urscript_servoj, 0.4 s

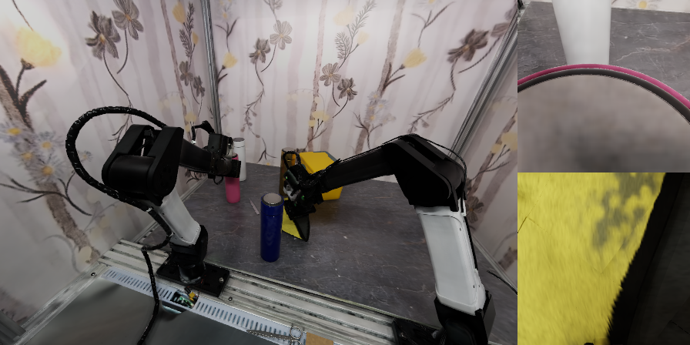R joints 52 119 79 -23 6 15, 310 68 29, 36 28 -89, 59 -81 -2, 9. L joints 7 71 36 3 0 -1, 375 344 158, 85 9 -52, 11 -99 0, 62. Camera -283 25 536, 84 25 -48, 29 -96 0
servoj([0.9077, 2.0825, 1.3869, -0.4080, 0.1121, 0.2545]) # right
rq_move(232) # right
servoj([0.1230, 1.2407, 0.6342, 0.0585, -0.0010, -0.0196]) # left
rq_move(98) # left

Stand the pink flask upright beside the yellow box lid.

servoj([0.9143, 1.8374, 1.2432, -0.3859, 0.1609, 0.2329]) # right
rq_move(255) # right
servoj([0.1246, 1.1950, 0.7688, -0.1335, 0.0027, -0.0213]) # left
rq_move(131) # left
